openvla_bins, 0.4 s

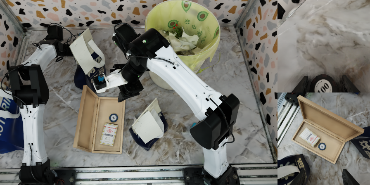R -73 -1 673, -49 54 68, -44 -83 34, 58. L -237 -205 1011, 76 -8 64, 40 84 -38, 52. Camera 843, -1 -42 -91

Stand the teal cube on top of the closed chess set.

153 120 103 132 134 150 161 128 128 128 128 128 128 142
